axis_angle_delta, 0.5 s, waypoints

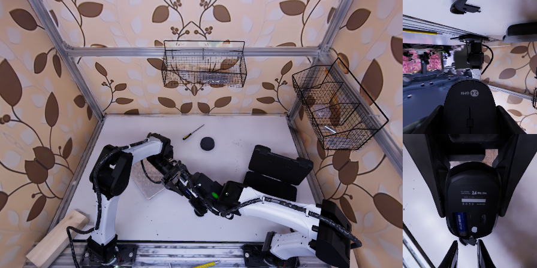R 178 -22 146, 39 41 -82, 76 -65 3, 20. L 215 15 144, -60 -75 -26, 78 -63 3, 58. Camera -127 -54 893, 63 1 -77, 0 -100 -1

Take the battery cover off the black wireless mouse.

right position: -0.1 0.6 0.2; rotation: 0.37 -0.33 0.87 1.8
left gripper: 1.6
